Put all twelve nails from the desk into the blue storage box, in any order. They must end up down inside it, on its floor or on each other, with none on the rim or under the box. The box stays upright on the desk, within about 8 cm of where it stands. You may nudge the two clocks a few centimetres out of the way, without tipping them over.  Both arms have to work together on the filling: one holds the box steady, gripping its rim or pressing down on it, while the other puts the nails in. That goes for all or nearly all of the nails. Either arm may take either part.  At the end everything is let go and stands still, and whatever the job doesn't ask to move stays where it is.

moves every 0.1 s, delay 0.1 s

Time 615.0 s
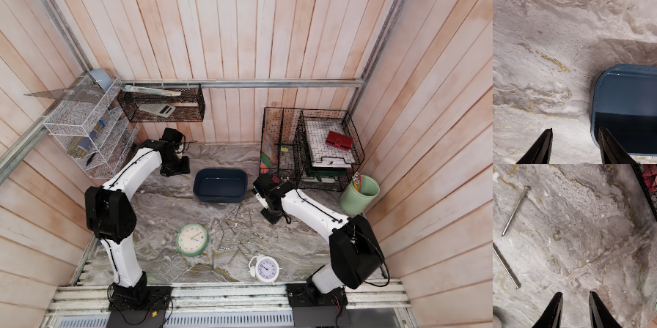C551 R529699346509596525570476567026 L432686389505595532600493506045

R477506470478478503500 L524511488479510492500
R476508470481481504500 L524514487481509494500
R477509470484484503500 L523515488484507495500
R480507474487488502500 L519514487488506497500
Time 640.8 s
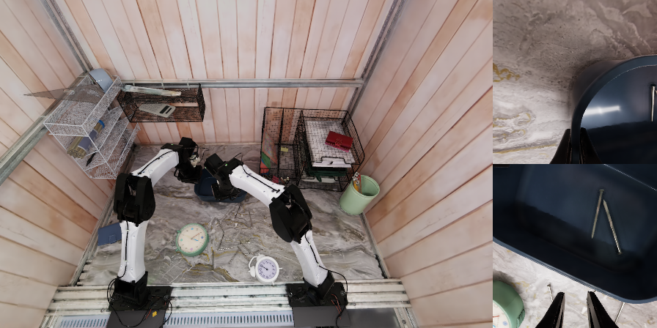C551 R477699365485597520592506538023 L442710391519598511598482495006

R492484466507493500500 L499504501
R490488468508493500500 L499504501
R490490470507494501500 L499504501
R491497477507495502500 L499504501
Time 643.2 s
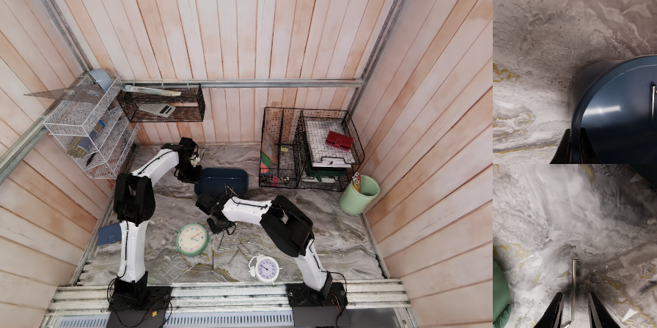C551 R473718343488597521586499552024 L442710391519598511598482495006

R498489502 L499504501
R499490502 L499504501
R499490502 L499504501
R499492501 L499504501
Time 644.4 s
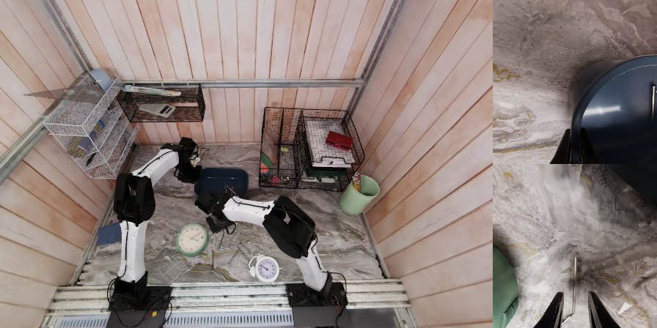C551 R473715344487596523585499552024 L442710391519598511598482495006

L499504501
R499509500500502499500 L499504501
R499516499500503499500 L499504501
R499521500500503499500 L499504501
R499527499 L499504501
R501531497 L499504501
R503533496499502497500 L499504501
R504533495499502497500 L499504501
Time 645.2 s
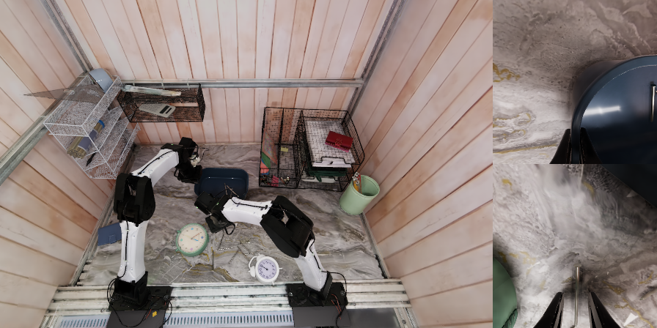C551 R472718345486596525586500551024 L442710391519598511598482495006

R503531496 L499504501
R505519494498501497500 L499504501
R507506493497501496500 L499504501
R508506493496501496476 L499504501
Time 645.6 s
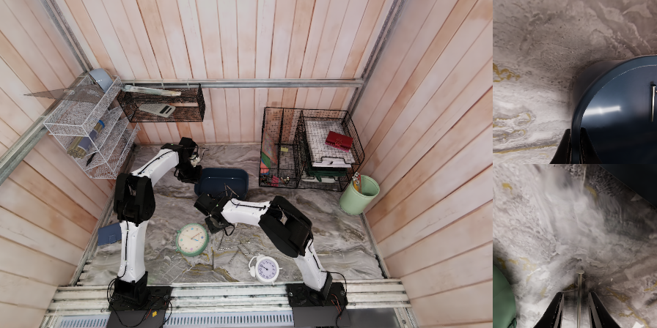C551 R470719345484595527586500551024 L442710391519598511598482495006

R508507493496501496476 L499504501
R506507494497501497492 L499504501
R505507495497501498500 L499504501
R504507495498501498500 L499504501
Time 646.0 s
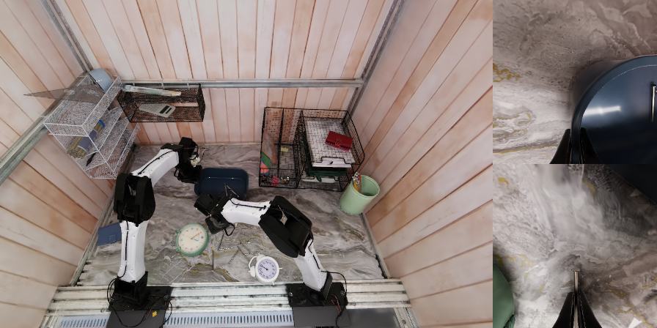C551 R471719345486596526586499551003 L442710391519598511598482495006

R504507495498501498500 L499504501
R504498495498501498499 L499504501
R504489496 L499504501
R504471498 L499504501
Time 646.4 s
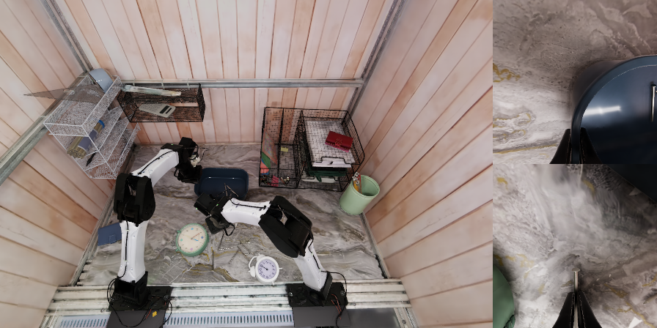C551 R472719344487596525587499550003 L442710391519598511598482495006

R501453501 L499504501
R497441508 L499504501
R497437511501500503499 L499504501
R501455508 L499504501
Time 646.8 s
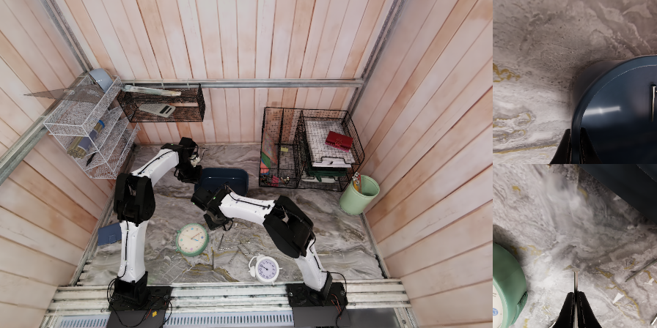C551 R471708345489597523587498550003 L442710391519598511598482495006

R505475503 L499504501
R507491499 L499504501
R504493499 L499504501
R500492502 L499504501
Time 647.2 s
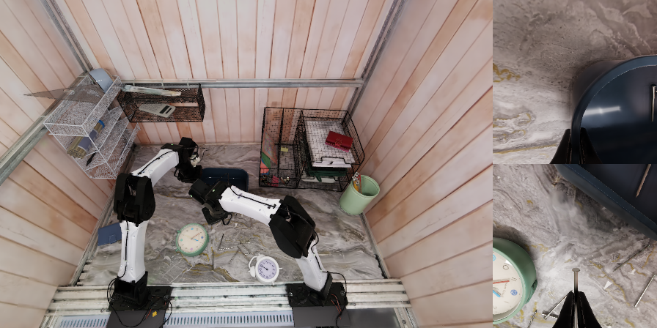C551 R472701345490597523587497549003 L442710391519598511598482495006

R499492503502499503499 L499504501
R498492503502499503499 L499504501
R498492503502499503499 L499504501
R498496502 L499504501
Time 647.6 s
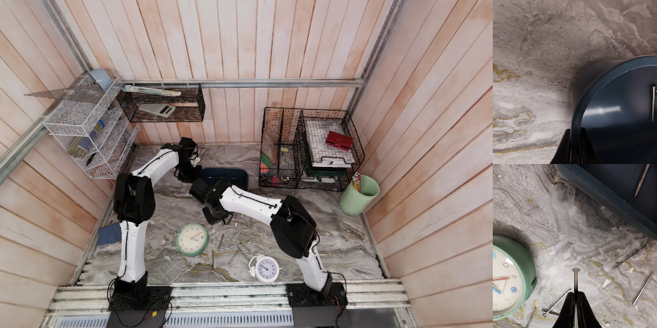C551 R472700346489597523587498550003 L442710391519598511598482495006

R498499502 L499504501
R499502501 L499504501
R500503500 L499504501
R501503500 L499504501
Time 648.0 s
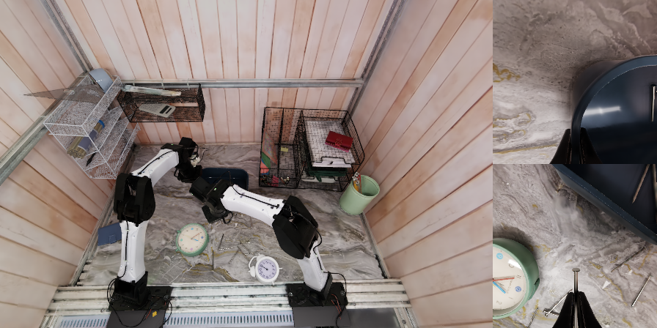C551 R472699346487596524586499551003 L442710391519598511598482495006

R501502499 L499504501
L499504501
L499504501
L499504501
R502494513500503501499 L499504501
R505488527500505503499 L499504500
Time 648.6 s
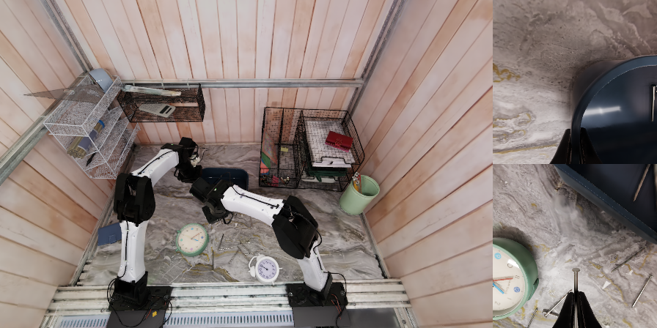C551 R472699346487596524586499550003 L442710391519598511598482495006

R504487528500505503499 L499504501
R504488533500506503499 L499504501
R504495532499505502499 L499504500
R504498535498505502499 L499504500
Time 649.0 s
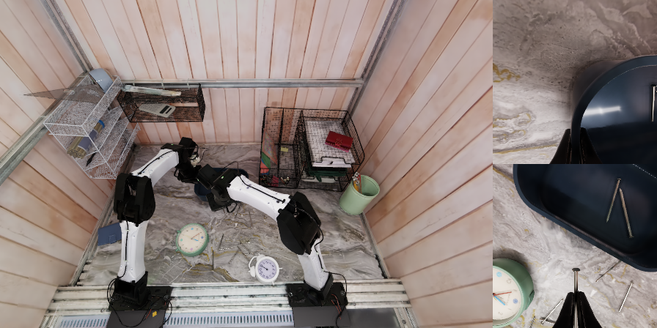C551 R474693357484595528590503543003 L442710391519598511598482495006

R505504538497505502499 L499504501
R507507541497506502499 L499504501
R506509540497506502499 L499504501
R502520536497506502499 L499504500
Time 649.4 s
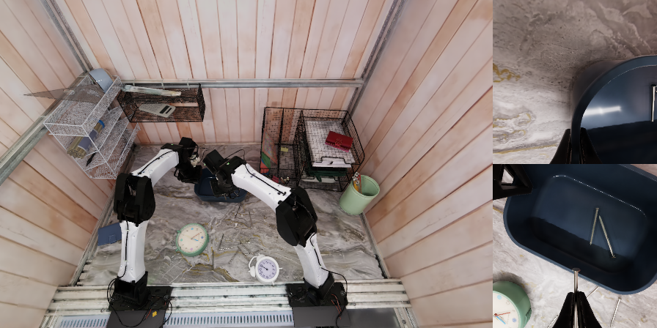C551 R477690370481594530593507536003 L442710391519598511598482495006

R500530533497505503499 L499504500
R498536530497505503499 L499504501
R494543526498505504499 L499504501
R490544522500505505499 L499504501
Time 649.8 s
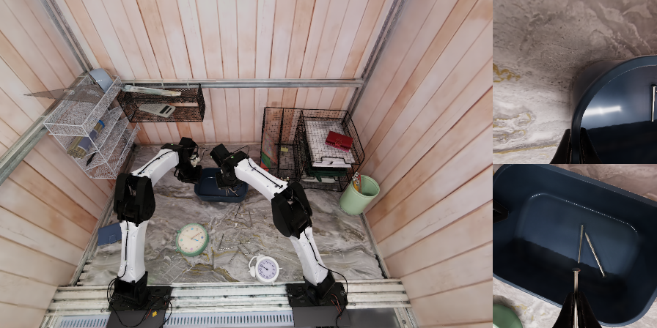C551 R479696380481594529595510530003 L442710391519598511598482495006

R488543517500505505499 L499504500
R490539512499504504499 L499504501
R491537510499503503499 L499504500
R492535507 L499504501
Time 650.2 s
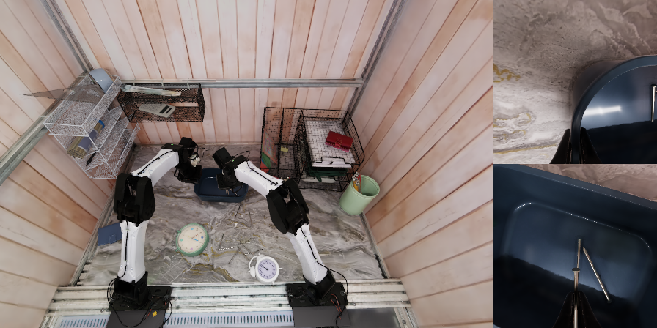C551 R478705385478593531595514527003 L442710391519598511598482495006

R493533506 L499504500
R495531505 L499504500
R496529503 L499504501
R497528502 L499504500
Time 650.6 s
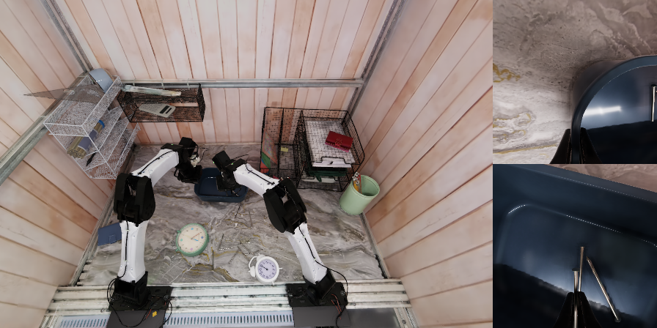C551 R476710386477592532595515526003 L442710391519598511598482495006

R497527502 L499504501
R498528502497502499499 L499504500
R498529501497501499499 L499504500
R499527500497501499499 L499504500
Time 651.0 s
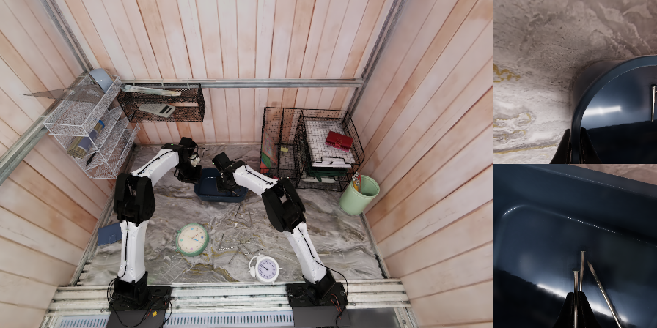C551 R475713387476592532595515526003 L442710391519598511598482495006

R499523500498501499499 L499504500
R499520500498501499499 L499504500
R499519500497501499499 L499504500
R500519499497501499499 L499504500
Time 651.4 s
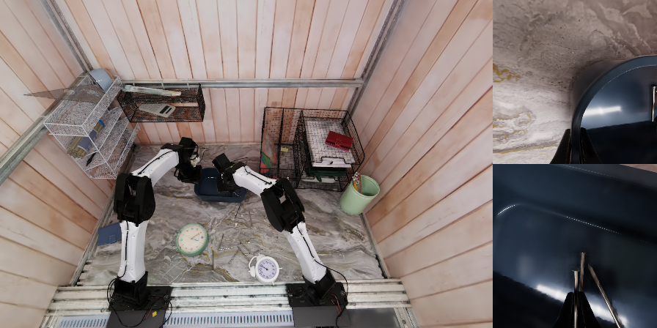C551 R475714387476592532595516526003 L442710391519598511598482495006

R500519499497501498499 L499504500
R500516499 L499504500
R499508500 L499504500
R500507500 L499504500
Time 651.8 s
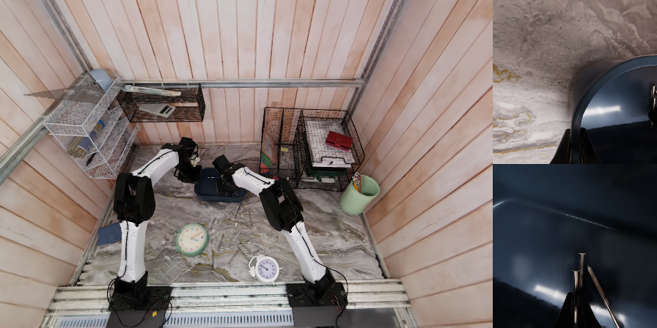C551 R475717387477592531595515526003 L442710391519598511598482495006

R500507499 L499504500
R502507498 L499504500
R502507497 L499504500
R503507497 L499504500
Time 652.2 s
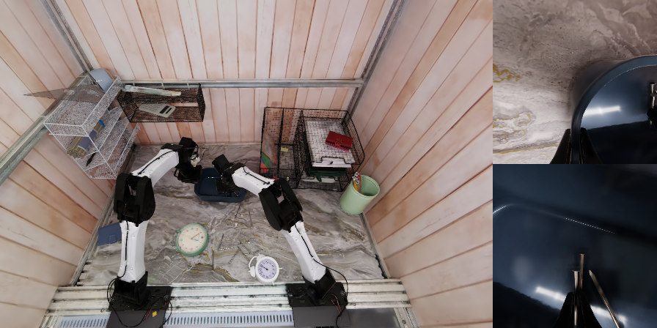C551 R475717388477592531595516525003 L442710391519598511598482495006

R502507496 L499504500
R502505497498500499519 L499504500
R502504497498500499519 L499504500
R505486494498500498515 L499504500
R510469490498500497500 L499504500
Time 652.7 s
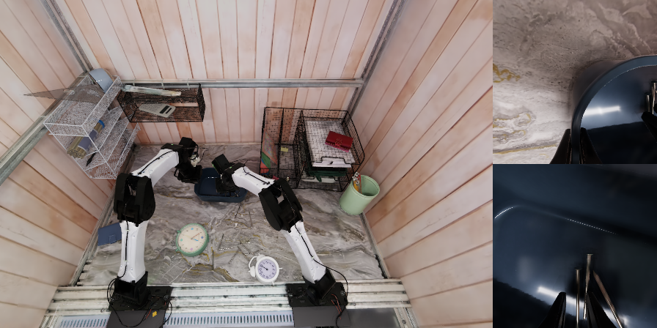C551 R474717388475592531595517526020 L442710391519598511598482495006

R512448487496503497500 L499504500
R512426487497505498500 L499504500
R506428493500504500500 L499504500
R508426480498507500500 L499504500
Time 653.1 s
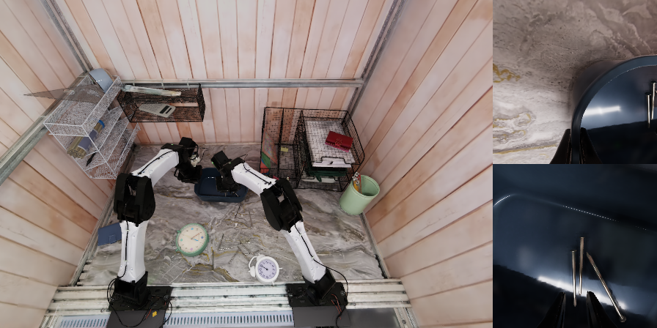C551 R476710385480595525596515522021 L442710391519598511598482495006

R512428465494510498500 L499504500
R510438469495509498500 L499504500
R505446462497508499500 L499504500
R505458456497509498500 L499504500
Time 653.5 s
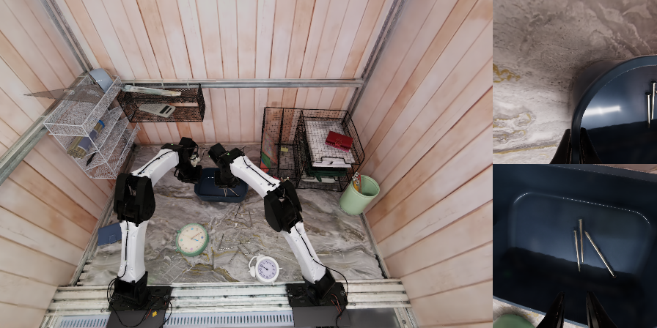C551 R477699380484597520598514513021 L442710391519598511598482495006

R505465449496510498500 L499504500
R503472448496510498500 L499504500
R502477449496511498500 L499504500
R502481452497512498500 L499504500
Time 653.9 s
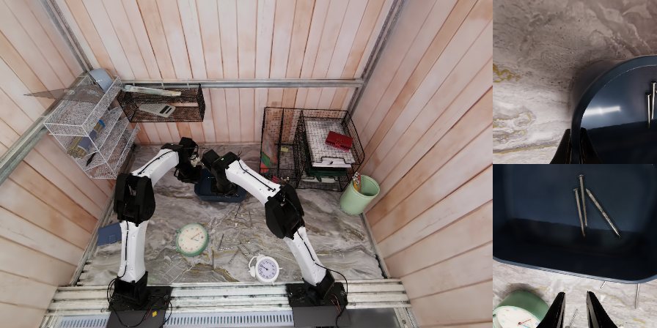C551 R476697365489599513599510504021 L442710391519598511598482495006

R503479467500509499500 L499504500
R503479468500509499500 L499504500
R503479466500510499500 L499504500
R503481458499511499500 L499504500
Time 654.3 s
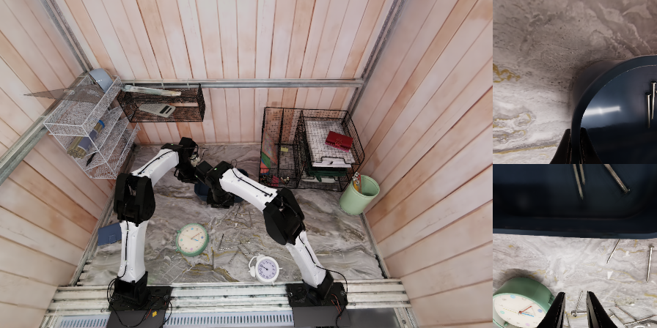C551 R475699353494600507600506495021 L442710391519598511598482495006

R503479466500508500500 L499504500
R503482467500509500500 L499504500
R503487467499510499500 L499504500
R503492460498511498500 L499504500
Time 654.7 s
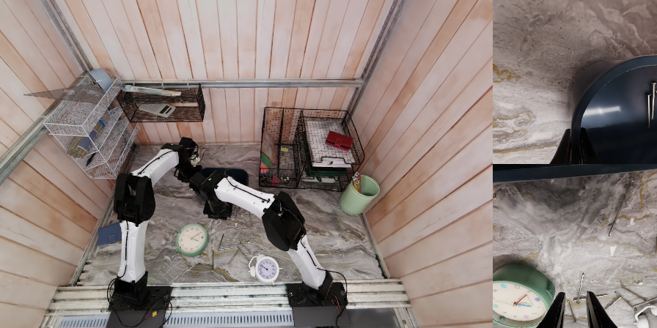C551 R475701342499600503599501487021 L442710391519598511598482495006

R500488469500508500500 L499504500
R500494475501506502500 L499504500
R500499482502506504500 L499504500
R500504483502505504500 L499504500
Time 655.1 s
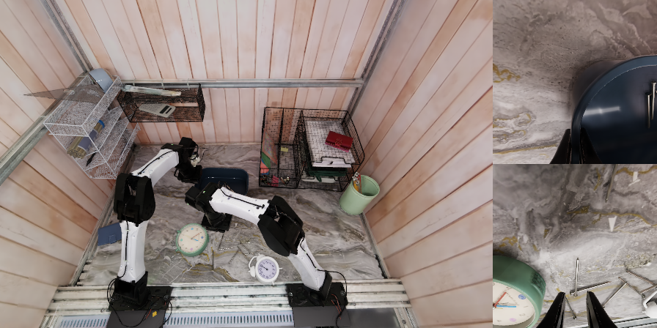C551 R475707332505600498598495480021 L442710391519598511598482495006

R496502485502504504500 L499504500
R492498490503502506500 L499504500
R493495496503501506500 L499504500
R496496498503500505500 L499504500
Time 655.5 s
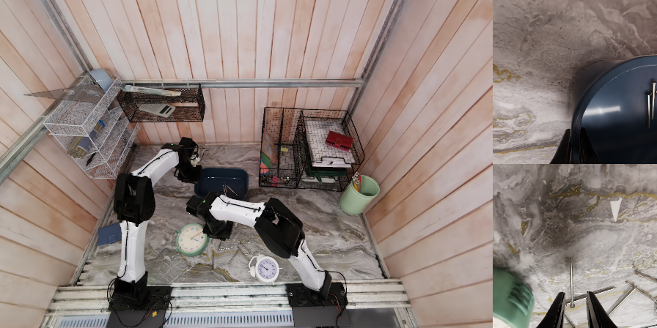C551 R476714328506600497597494476021 L442710391519598511598482495006

R497494498502500504500 L499504500
R498494498502500504500 L499504500
R498495498502499503500 L499504500
R499496497502499502500 L499504500
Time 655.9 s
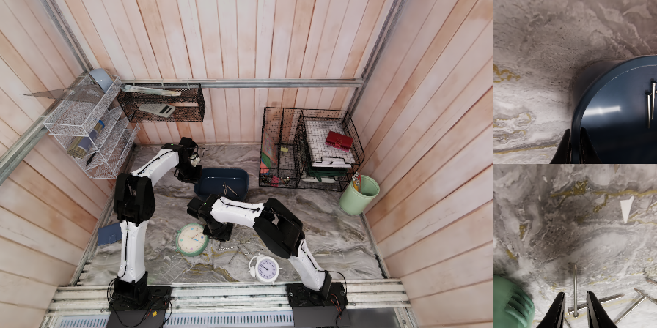C551 R475716328504600498597496475021 L442710391519598511598482495006

R499496497 L499504500
R500496497 L499504500
R501495496 L499504500
R501493497 L499504500
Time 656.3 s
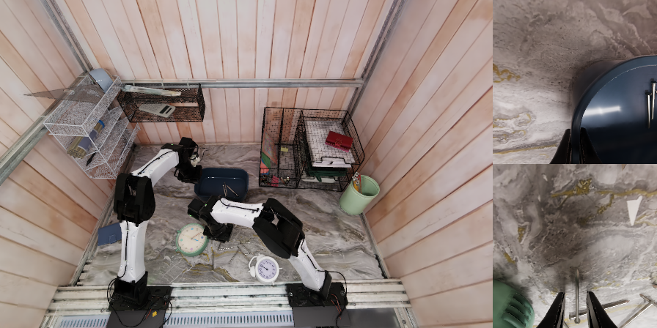C551 R474718328503600499597497475021 L442710391519598511598482495006

R501492497 L499504500
R502492496 L499504500
R502492496 L499504500
R502492497 L499504500
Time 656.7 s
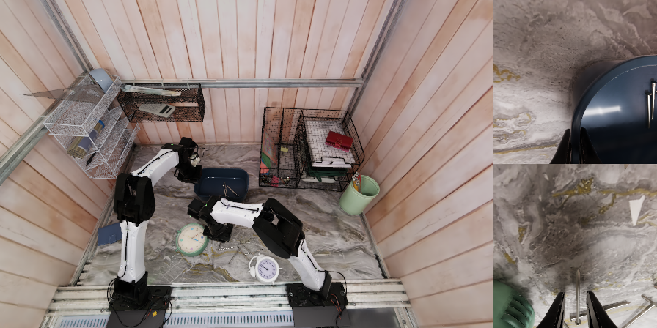C551 R474718328503600499597497475021 L442710391519598511598482495006

R501491499 L499504500
R501491500 L499504500
R501491500 L499504500
R501492500 L499504500
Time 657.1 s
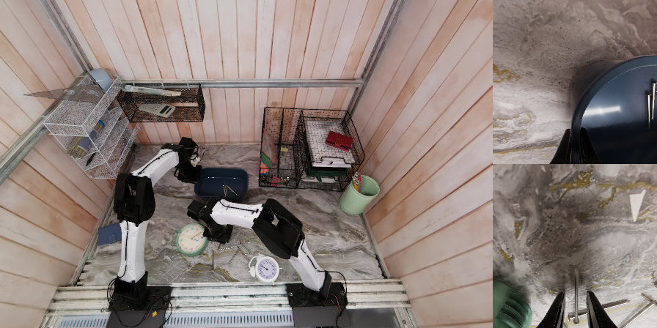C551 R474718327503600499597497476021 L442710391519598511598482495006

R501494501 L499504500
R501498501 L499504500
L499504500
L499504500
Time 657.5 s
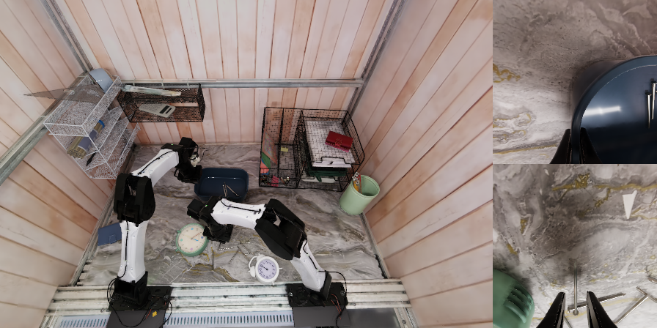C551 R475716327502600500597498476021 L442710391519598511598482495006

L499504500
L499504500
R498508498500499501500 L499504500
R496514495500498501500 L499504500
R496519495 L499504500
R494520498 L499504500
R494521501 L499504500
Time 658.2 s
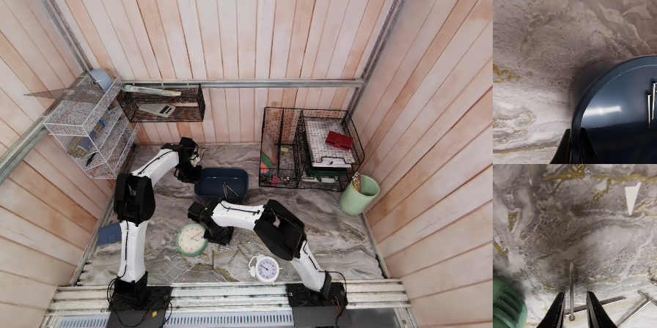C551 R475718326503600500597497477021 L442710391519598511598482495006

R496523502 L499504500
R497526501 L499504500
R498529500 L499504500
R499517500 L499504500
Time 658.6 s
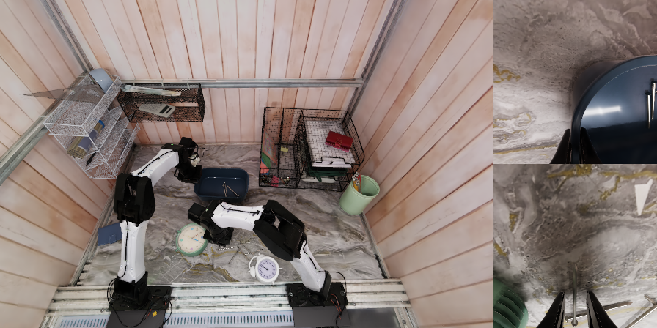C551 R474719326501600501597499477021 L442710391519598511598482495006

R499505500 L499504500
R499506500499500499480 L499504500
R498506501499500500480 L499504500
R498506501499500500493 L499504500
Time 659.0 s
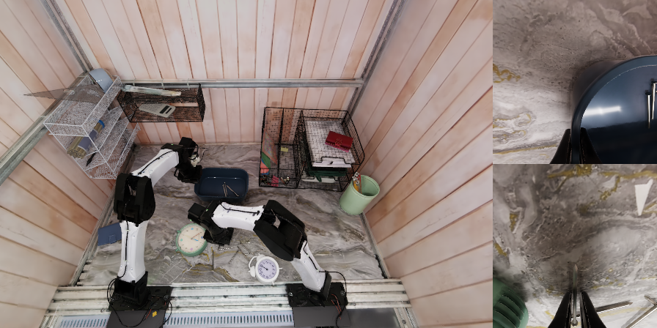C551 R474719326501600501597499477005 L442710391519598511598482495006

R498506501 L499504500
R498506500 L499504500
R498506501 L499504500
R498497501 L499504500
R498488501 L499504500
R498475504 L499504500
R499464507 L499504500
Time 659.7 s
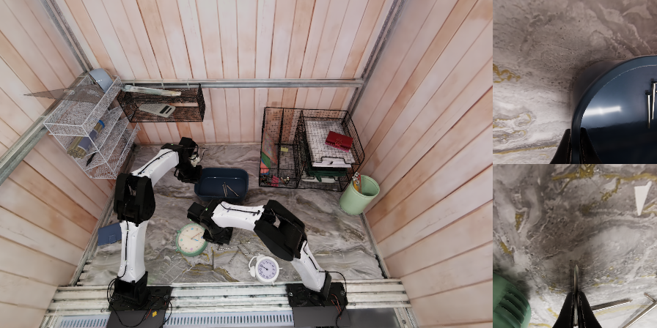C551 R474718326501600501597500477003 L442710391519598511598482495006

R501460514 L499504500
R503459518 L499504500
R507473514498499498499 L499504500
R509488505497499497499 L499504500
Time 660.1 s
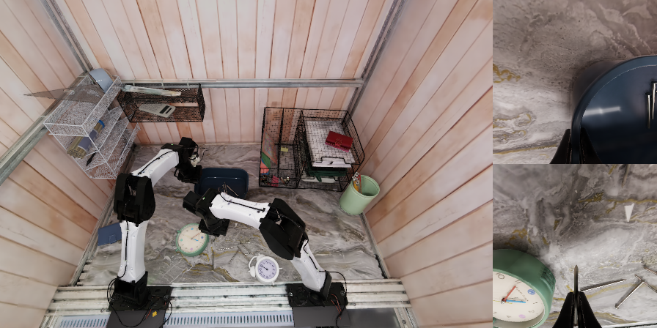C551 R471705331498600503597503477003 L442710391519598511598482495006

R510501497496499495499 L499504500
R507503495497499496499 L499504500
R503503497498499498499 L499504500
R501503498 L499504500
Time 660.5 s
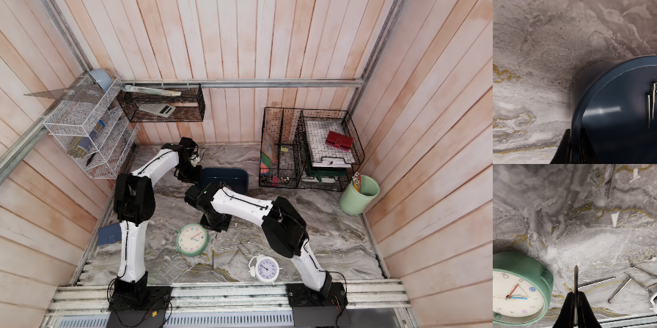C551 R473703332500600501597500476003 L442710391519598511598482495006

R500502499 L499504500
R500502499 L499504500
L499504500
L499504500
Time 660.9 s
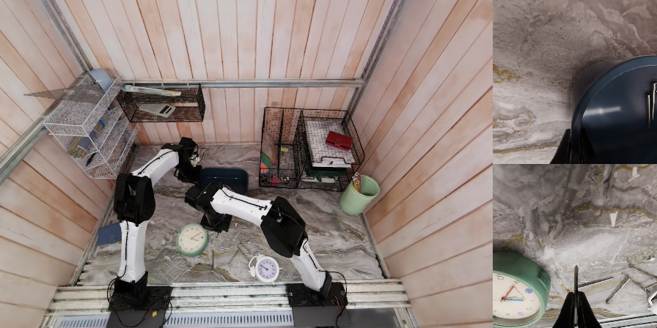C551 R474704332502600500597498477003 L442710391519598511598482495006

L499504500
L499504500
L499504500
R502492514502494501499 L499504500
R505485527504488503499 L499504500
R505485527505488503499 L499504500
R510485533506486502499 L499504500
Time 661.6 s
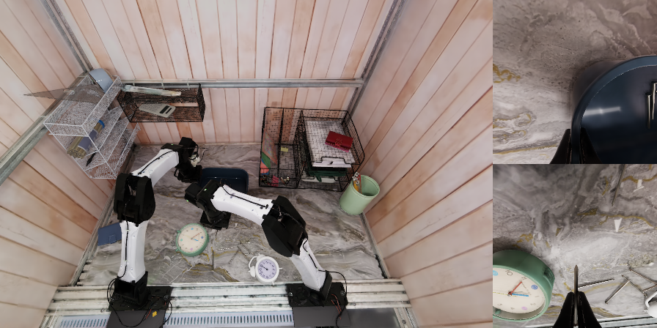C551 R473702336499600501599502483003 L442710391519598511598482495006

R511484534507483501499 L499504500
R508483534508483502499 L499504500
R508484537509481502499 L499504500
R511487541509480501499 L499504500
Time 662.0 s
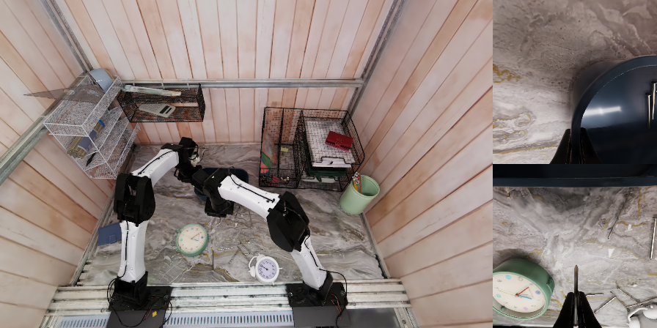C551 R475697346494600506600506497003 L442710391519598511598482495006

R510488539509482500499 L499504500
R509492542509481500499 L499504500
R510495542509480499499 L499504500
R509497538509481499499 L499504500
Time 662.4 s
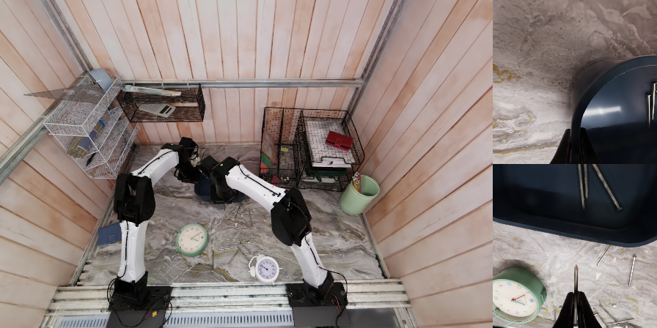C551 R478693358490599512599508514003 L442710391519598511598482495006

R509498541510481499499 L499504500
R508499544511480500499 L499504500
R505499543511482501499 L499504500
R504506545511482501499 L499504500
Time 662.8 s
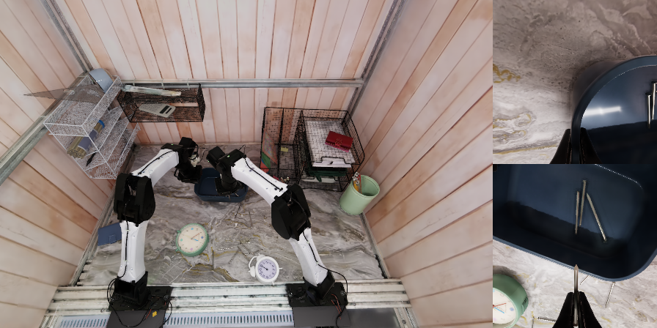C551 R482693369489598516595506532003 L442710391519598511598482495006

R502511546512481501499 L499504500
R499512541511482501499 L499504500
R497520537511484502499 L499504500
R494524534510486502499 L499504500
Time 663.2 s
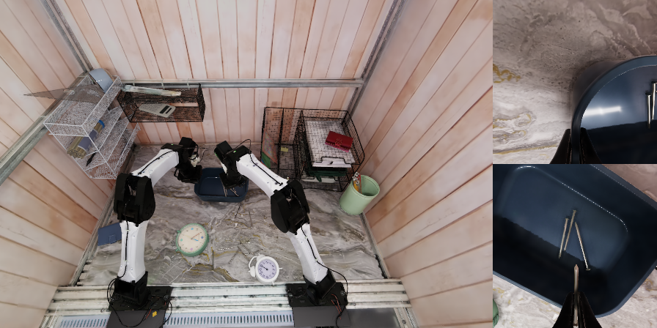C551 R485697381487597521588502547003 L442710391519598511598482495006

R493527531510488503499 L499504500
R494525523507491502499 L499504500
R495525516505495502499 L499504500
R493521513504497503499 L499504500
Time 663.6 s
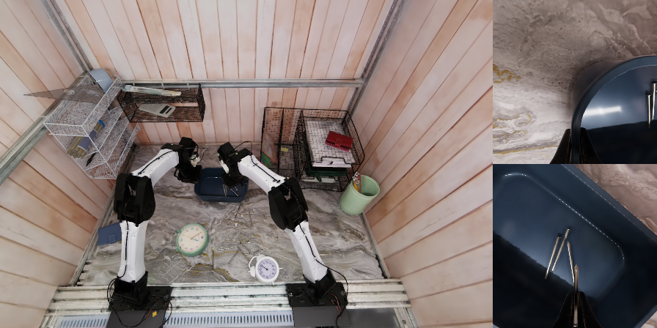C551 R485704387485596525583499556003 L442710391519598511598482495006

R493520511503498503499 L499504500
R494520509503499503499 L499504500
R495519508502500503499 L499504500
R496516507502500502499 L499504500
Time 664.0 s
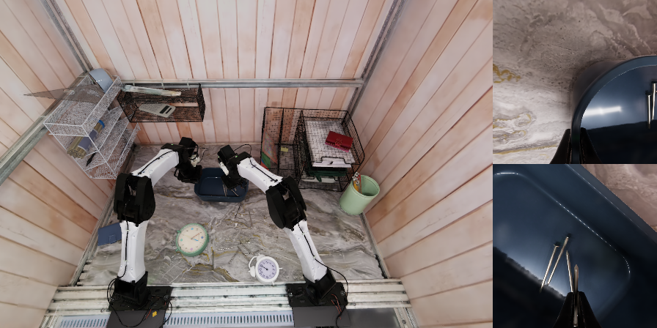C551 R484709389484595526582498558003 L442710391519598511598482495006

R496514508502500503499 L499504500
R497513507502500502499 L499504500
R497514506 L499504500
R498514506 L499504500
